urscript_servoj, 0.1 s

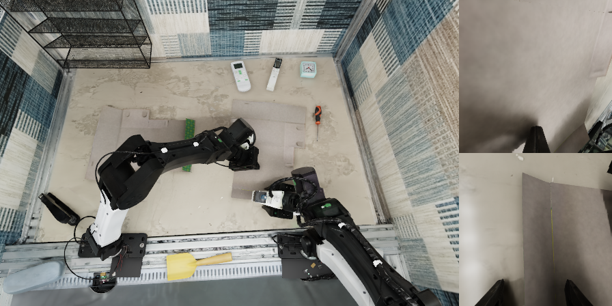R joints 19 45 12 -29 -26 -60, 145 -176 21, 25 56 -79, 97 -14 20, 55. L joints -52 126 84 -17 28 -53, 257 -146 15, -10 -65 -76, -7 -75 65, 0. Camera -11 -49 807, 37 0 -93, 1 -100 1
servoj([0.3385, 0.7791, 0.2119, -0.5028, -0.4614, -1.0520]) # right
rq_move(102) # right
servoj([-0.9010, 2.2048, 1.4687, -0.2887, 0.4935, -0.9257]) # left
rq_move(255) # left

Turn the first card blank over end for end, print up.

servoj([0.3475, 0.7894, 0.1818, -0.4255, -0.4683, -1.0790]) # right
rq_move(100) # right
servoj([-0.9015, 2.2384, 1.4474, -0.3073, 0.4625, -0.9242]) # left
